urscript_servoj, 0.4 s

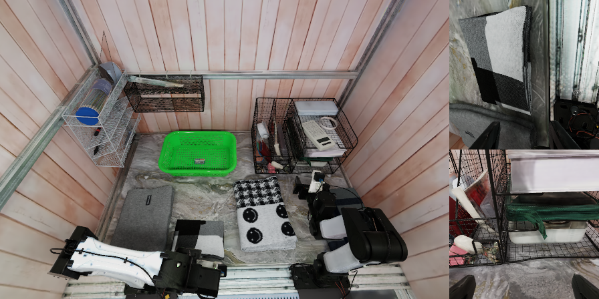R joints -3 88 10 69 4 1, 356 -332 102, 97 -11 -19, -12 -99 0, 88. L joints -99 64 50 -80 -23 -3, 41 154 124, 38 -2 -92, -92 11 -38, 44. Camera -102 48 885, 63 -1 -77, -2 -100 0
servoj([-0.0449, 1.5445, 0.1688, 1.1969, 0.0644, 0.0103]) # right
rq_move(0) # right
servoj([-1.7284, 1.1091, 0.8771, -1.3972, -0.3986, -0.0552]) # left
rq_move(126) # left

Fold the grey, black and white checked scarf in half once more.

halt
